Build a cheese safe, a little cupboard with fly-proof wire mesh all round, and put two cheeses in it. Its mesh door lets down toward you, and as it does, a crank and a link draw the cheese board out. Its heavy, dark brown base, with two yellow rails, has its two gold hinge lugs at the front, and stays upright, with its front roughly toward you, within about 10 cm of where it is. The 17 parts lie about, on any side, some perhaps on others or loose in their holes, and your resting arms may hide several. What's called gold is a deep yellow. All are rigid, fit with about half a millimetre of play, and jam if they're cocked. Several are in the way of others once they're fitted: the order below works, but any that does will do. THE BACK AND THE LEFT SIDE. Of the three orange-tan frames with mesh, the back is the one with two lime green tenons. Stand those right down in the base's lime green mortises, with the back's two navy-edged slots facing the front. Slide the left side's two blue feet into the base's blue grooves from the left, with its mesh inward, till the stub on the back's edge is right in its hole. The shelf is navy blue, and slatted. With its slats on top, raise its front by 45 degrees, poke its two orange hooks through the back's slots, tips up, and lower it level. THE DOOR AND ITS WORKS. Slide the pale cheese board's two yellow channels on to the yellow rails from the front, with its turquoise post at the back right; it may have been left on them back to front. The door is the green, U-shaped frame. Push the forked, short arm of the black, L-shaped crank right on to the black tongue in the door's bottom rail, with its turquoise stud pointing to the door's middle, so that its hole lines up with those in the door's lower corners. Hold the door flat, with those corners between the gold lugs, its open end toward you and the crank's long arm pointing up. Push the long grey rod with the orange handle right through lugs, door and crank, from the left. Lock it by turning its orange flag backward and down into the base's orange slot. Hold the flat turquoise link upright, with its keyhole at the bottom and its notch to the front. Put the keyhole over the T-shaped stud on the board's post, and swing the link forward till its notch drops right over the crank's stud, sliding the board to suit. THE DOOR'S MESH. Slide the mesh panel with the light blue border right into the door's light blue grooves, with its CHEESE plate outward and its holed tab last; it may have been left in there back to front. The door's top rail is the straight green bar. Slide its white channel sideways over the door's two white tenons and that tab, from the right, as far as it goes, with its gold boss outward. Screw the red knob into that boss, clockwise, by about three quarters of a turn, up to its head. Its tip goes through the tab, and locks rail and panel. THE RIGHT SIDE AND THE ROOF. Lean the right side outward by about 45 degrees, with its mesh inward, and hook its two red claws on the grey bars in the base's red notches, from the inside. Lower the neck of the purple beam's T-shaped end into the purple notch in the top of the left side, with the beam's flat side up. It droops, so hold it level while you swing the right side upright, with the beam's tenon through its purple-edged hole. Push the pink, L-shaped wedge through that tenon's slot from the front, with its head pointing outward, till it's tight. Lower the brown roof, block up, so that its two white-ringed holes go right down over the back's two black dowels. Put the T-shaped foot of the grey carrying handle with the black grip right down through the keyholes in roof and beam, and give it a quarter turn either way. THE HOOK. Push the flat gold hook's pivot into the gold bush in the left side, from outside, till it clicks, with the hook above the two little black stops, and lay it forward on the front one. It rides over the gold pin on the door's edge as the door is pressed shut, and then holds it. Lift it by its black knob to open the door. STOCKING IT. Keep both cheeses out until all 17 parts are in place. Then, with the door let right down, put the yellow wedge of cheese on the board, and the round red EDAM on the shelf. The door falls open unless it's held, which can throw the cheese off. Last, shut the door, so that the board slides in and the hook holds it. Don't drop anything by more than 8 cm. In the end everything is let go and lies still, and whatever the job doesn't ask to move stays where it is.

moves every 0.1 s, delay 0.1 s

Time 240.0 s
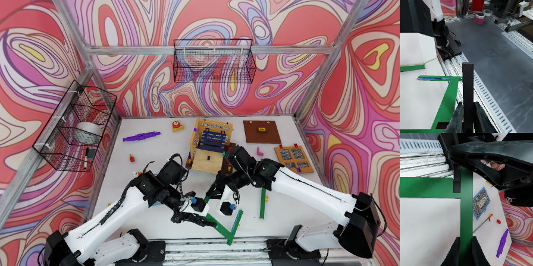C551 R506672315425564482435433535014 L502667291576549458455494411012

R498500496 L508499520516500495490
R498500496 L509498522515500495490
R498499495 L511498523515500495490
R498499494 L512496521514500495490
